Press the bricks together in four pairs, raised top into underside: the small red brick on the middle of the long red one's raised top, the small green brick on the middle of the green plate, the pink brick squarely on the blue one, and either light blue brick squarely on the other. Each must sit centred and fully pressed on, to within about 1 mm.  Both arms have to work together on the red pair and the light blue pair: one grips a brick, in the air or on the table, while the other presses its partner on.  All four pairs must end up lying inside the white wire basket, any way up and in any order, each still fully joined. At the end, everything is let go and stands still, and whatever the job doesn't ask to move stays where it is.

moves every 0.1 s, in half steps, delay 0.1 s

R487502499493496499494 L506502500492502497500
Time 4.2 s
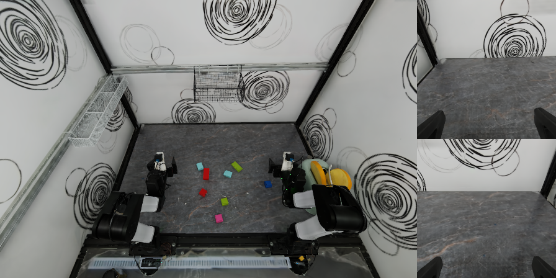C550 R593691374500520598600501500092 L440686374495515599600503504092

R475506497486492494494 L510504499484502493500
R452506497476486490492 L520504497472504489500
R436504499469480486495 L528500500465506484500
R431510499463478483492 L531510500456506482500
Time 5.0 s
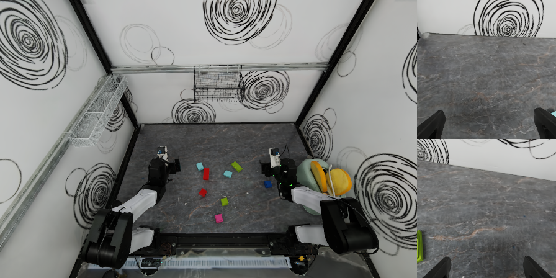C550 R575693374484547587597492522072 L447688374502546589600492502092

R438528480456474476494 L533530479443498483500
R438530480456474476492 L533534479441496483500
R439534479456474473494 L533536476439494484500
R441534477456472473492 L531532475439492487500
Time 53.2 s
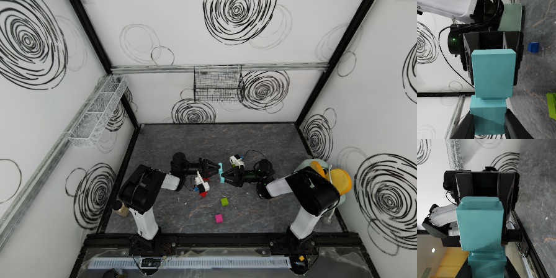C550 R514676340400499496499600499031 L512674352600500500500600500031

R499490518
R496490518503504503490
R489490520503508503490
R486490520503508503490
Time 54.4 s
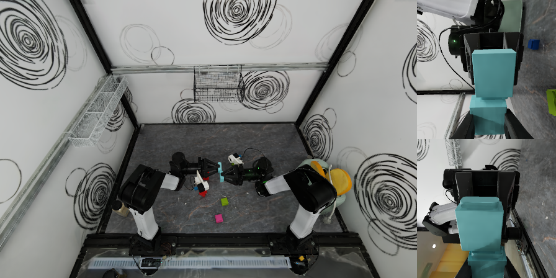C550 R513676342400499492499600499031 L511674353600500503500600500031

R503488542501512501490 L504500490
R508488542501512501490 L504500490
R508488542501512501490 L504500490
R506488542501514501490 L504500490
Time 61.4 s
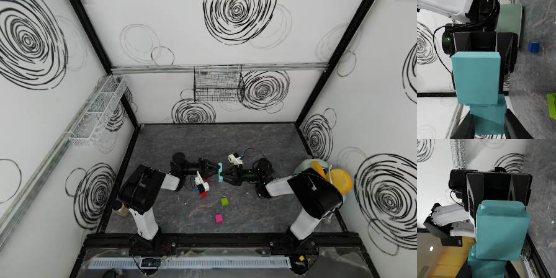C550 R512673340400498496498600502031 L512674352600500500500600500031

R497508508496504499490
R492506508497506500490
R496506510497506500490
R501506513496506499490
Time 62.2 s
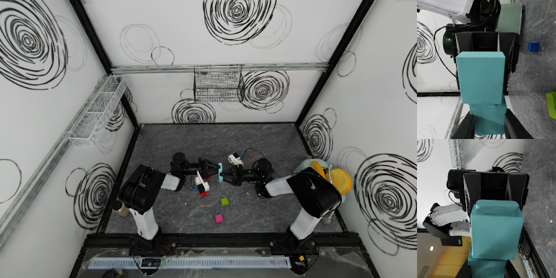C550 R512674340400498496498600502031 L512674352600500500500600500031

R497506511497506500490
R493506513497508500490
R496506513497506500490
R500506517497506500490
R506506517497506500490
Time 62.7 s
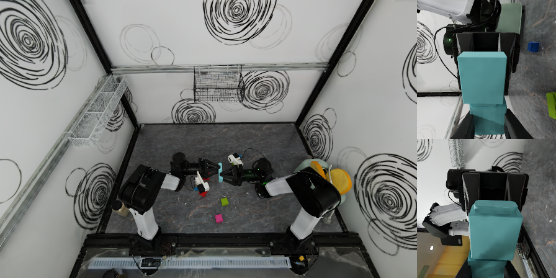C550 R512674340400498495498600502031 L512674352600500501500600500031

R511506517497504500490
R507506516
R503506514496506499490
R497506514494508500490
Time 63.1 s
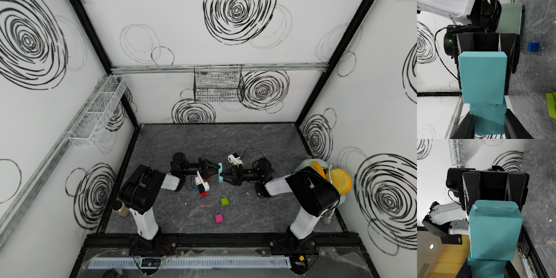C550 R512674340400498494498600503031 L512674352600500501500600500031

R493506516494510500490
R497508517494510500490
R501508518494510500490
R507506527494508500490
R511506534496506499490
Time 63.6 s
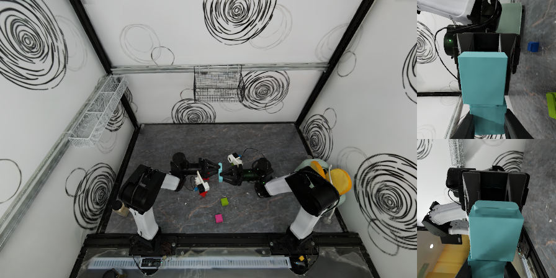C550 R512674340400498494498600503031 L512674352600500501500600500031

R504506538494508500490
R500506542494512500490
R501506544493514499490
R506504542493514499490 L503498494
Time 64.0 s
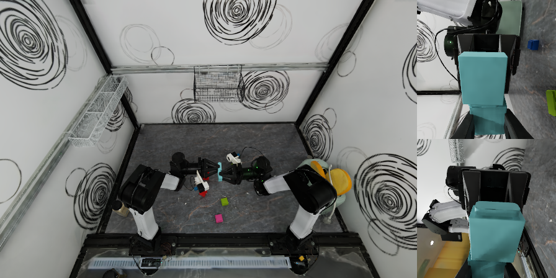C550 R511674341400498491498600503031 L511674353600500502500600500031

R511504540493514499490 L506500492
R517506540493514499490 L506500492
R516506541494514500490 L506500492
R513506541494516500490 L503500494
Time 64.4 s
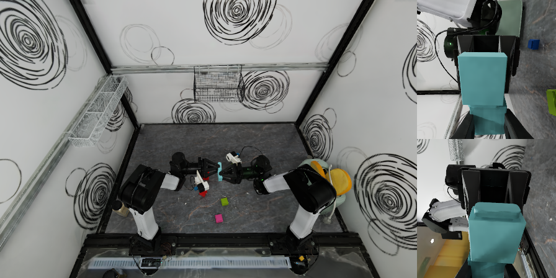C550 R511674341401498488498600503031 L511674353600500502500600500031

R508506542494520500490 L501500496
R504506544492522500490 L501500496
R504506533492522500490 L501500496
R504506524492522500490 L501500496
R504506518492522500490 L501500496
R504506513492522500490 L501500496
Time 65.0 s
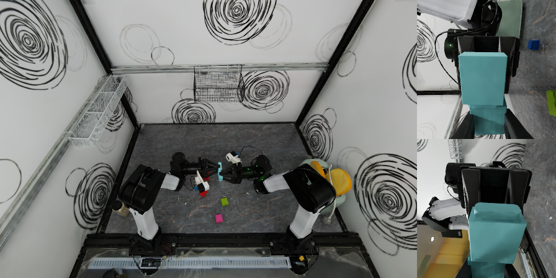C550 R511674341401498488498600503031 L512674353600500501500600500031

R504504510493522499490
R504504507493520499490
R503502506494520500490 L496498504
R504502507496518501490 L496498507
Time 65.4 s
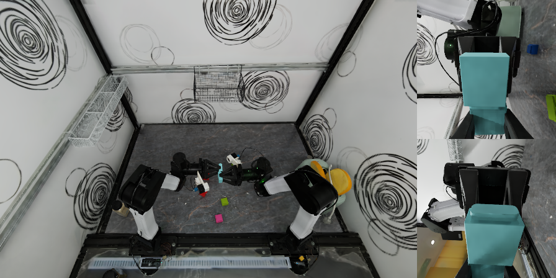C550 R511675339400498491498600502031 L512675351600500498500600499031

R506502511497516500490 L497498508
R506500511497514500490 L496498510
R506498511499514501490 L496498510
R506500511497514500490 L497500508
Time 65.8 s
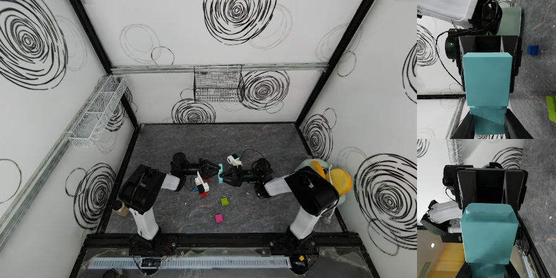C550 R511675339400498493498600501031 L512674351600500498500600500031

R506500511497512500490 L497500508
R503500511499510501490 L499500507
R503500508499506501490 L499500504
R500500506
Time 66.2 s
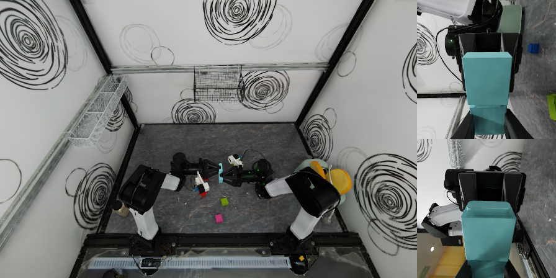C550 R512675340400498497498600501031 L512674352600500500500600500031

hold
hold
hold
hold
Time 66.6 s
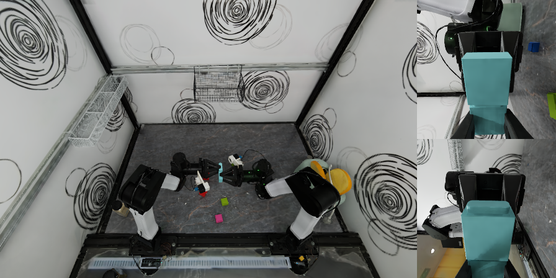C550 R512675340400498498498600500031 L512674352600500500500600500031

R500502494
R500502489
R501502490
R503500486
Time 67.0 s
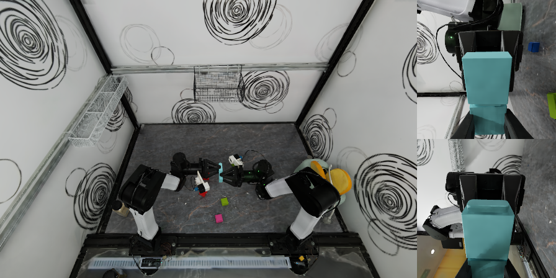C550 R512675340400498499498600500031 L512674352600500500500600500031

R504498482
R503498483
R501496484
R500496486501494499490
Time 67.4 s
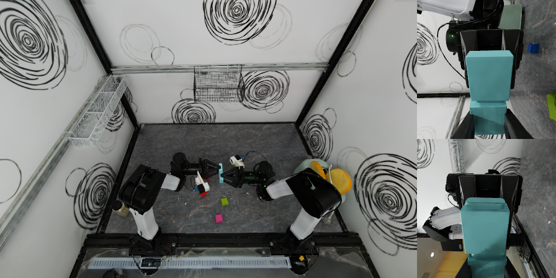C550 R513675340400498501498600500031 L512674352600500499500600500031

R499496484501494499490
R499496484501494499490
R497500486501494499490
R499502487500494497490
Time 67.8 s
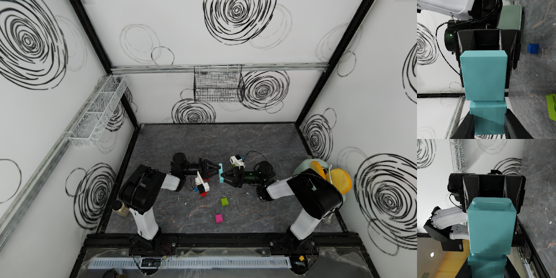C550 R513674340400497501497600501031 L512675351600500499500600500031

R499506487500494497490 L500498503
R500504489499494499490 L499498504
R499504490 L499498504
R500502494 L499498504
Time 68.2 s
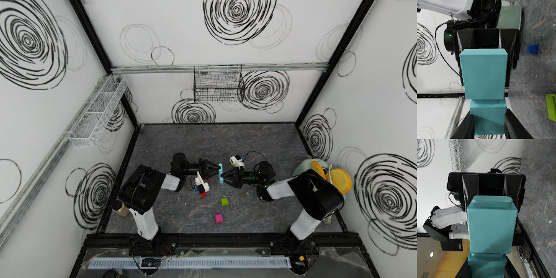C550 R513675339400498501498600500031 L512675351600500499500600500031

R499502496 L500498503
L500498503
L500498503
L500500503
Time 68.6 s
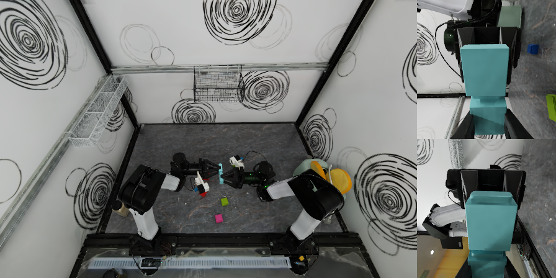C550 R513675338400498499498600500031 L512674351600500499500600500031

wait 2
R497500503497502494490
R496498504496504490490
R497498503496504490490
R497490506500504494490
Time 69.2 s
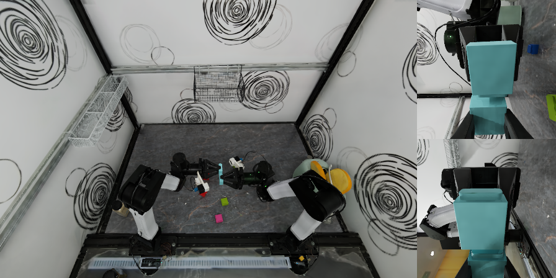C550 R512675337400501498501600497031 L512674351600500499500600500031

R499494510
R497494511
R497490511504504501490
R497488511506504503490
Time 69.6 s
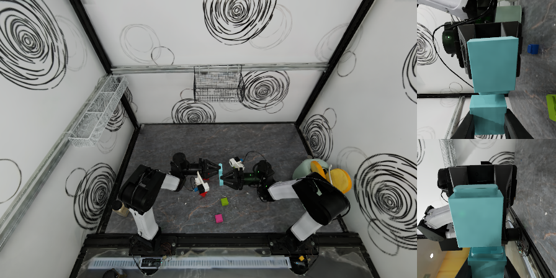C550 R512676337400503499503600496031 L512674351600500499500600500031

R499488510506504503490
R499490507
R500492503
R500494500
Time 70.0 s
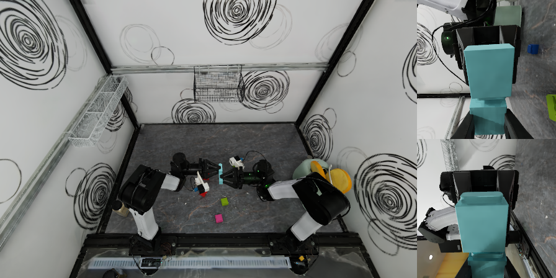C550 R512675338400503501503600497031 L512674351600500499500600500031

R500494500
R500494500
R501494499
R501496499
hold
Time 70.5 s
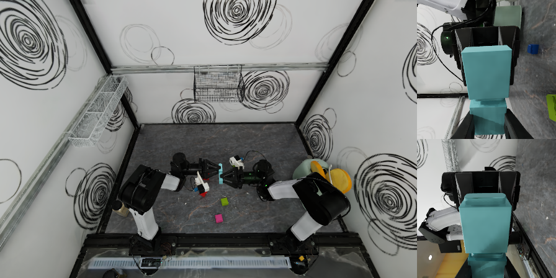C550 R512675339400502501502600498031 L512674351600500499500600500031

hold
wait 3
R501500504
R504498510499498499490
R504498516
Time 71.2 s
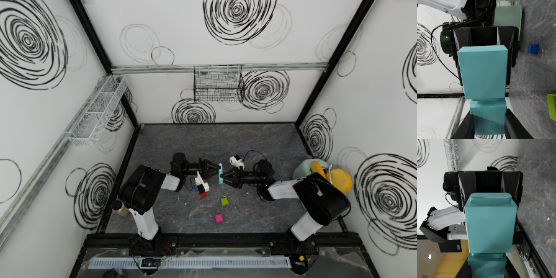C550 R512674339400501501501600499031 L512674351600500499500600500031

R504502518
R508508517497496497490
R513514513494496497490
R507518513493498496490
